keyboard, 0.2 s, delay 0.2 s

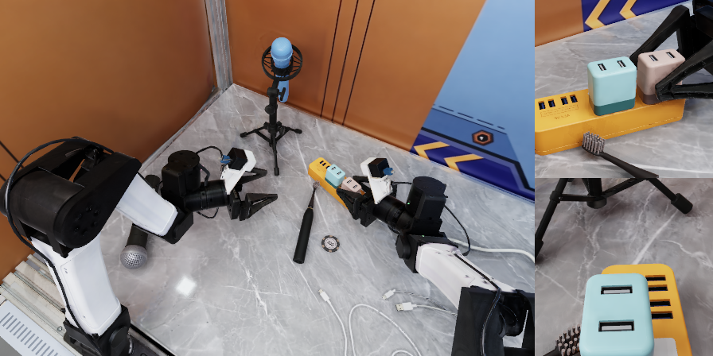R 192 650 455, -61 27 74, 78 3 63, 54. L -3 601 423, 94 17 31, 31 -2 -95, 66. Camera 709, 0 80 59, 100 0 0

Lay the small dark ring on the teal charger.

R> d11 r19 s18 k1 L> d19 f14 w5 k5 e1 j8
